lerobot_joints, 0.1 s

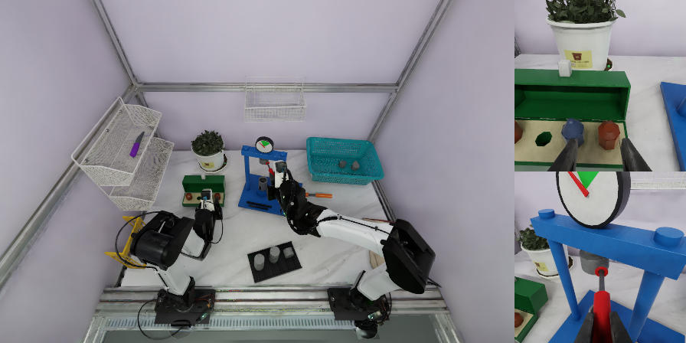R joints 49 89 55 21 31 8, 374 -10 242, 94 28 -20, 29 -96 -1, 14. L joints -16 99 13 73 -18 -4, 367 245 87, 98 2 -21, 2 -100 1, 36. Camera -117 57 869, 63 -1 -77, -1 -100 0
{"right_j1.pos": 48.6, "right_j2.pos": 89.2, "right_j3.pos": 55.5, "right_j4.pos": 20.9, "right_j5.pos": 30.9, "right_j6.pos": 7.7, "right_grip.pos": 16, "left_j1.pos": -16.2, "left_j2.pos": 98.5, "left_j3.pos": 13.4, "left_j4.pos": 72.6, "left_j5.pos": -17.5, "left_j6.pos": -4.1, "left_grip.pos": 39}

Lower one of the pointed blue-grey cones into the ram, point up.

{"right_j1.pos": 48.6, "right_j2.pos": 89.2, "right_j3.pos": 55.5, "right_j4.pos": 20.9, "right_j5.pos": 30.9, "right_j6.pos": 7.7, "right_grip.pos": 0, "left_j1.pos": -0.5, "left_j2.pos": 99.7, "left_j3.pos": 9.4, "left_j4.pos": 77.9, "left_j5.pos": 12.3, "left_j6.pos": 3.6, "left_grip.pos": 38}
